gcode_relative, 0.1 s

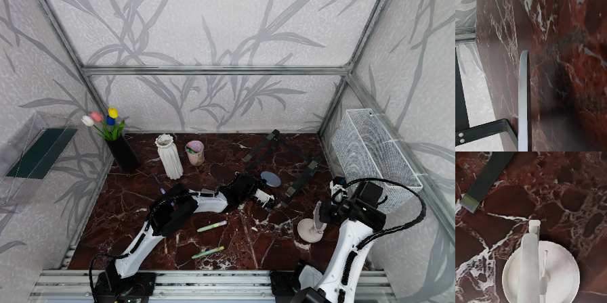R 188 -388 189, 48 0 -88, -18 -98 -9, 10. L 388 -215 55, 60 -69 -40, -27 30 -92, 4. Camera -119 -54 885, 64 0 -77, 0 -100 0

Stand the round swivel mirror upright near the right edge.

T1 G91 G1 X-0.1 Y0.3 Z-0.8 A0.0 B0.0 C0.0 S0.0
T2 G91 G1 X0.0 Y0.0 Z0.0 A0.1 B0.1 C0.1 S0.0
